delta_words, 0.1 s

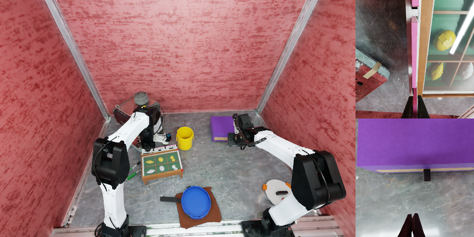R 297 689 501, 2 87 50, 100 -1 -3, 0. L -167 676 444, -14 99 -5, 21 -2 -98, 3. Camera 803, -1 71 70, 100 2 0

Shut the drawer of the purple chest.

R right 0 L right 1 down 2 away 1 tipaway 0 close 3
